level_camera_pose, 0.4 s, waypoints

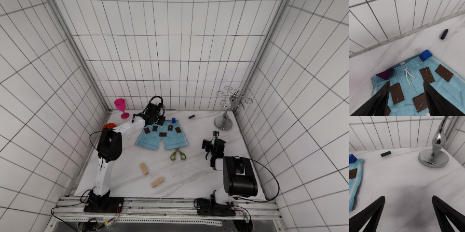R 253 813 502, 7 45 89, 100 3 -9, 93. L -111 771 670, 27 73 63, 91 2 -41, 63. Camera 880, 0 74 67, 100 1 0
R563703375507545589600503491093 L472693418527573563591502459063

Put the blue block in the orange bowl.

R563703376 L488698420543562566584500446064
